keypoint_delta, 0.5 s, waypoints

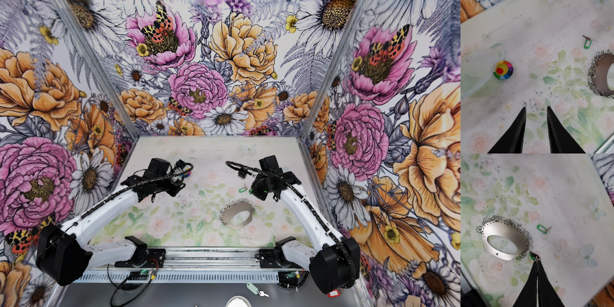R 102 705 396, -34 86 38, 48 -18 86, 2. L -234 724 428, 35 80 49, 80 1 -59, 30. Camera 875, 0 76 65, 100 0 0

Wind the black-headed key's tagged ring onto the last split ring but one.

R521500511484477534486480522 L570489476465532455477531455
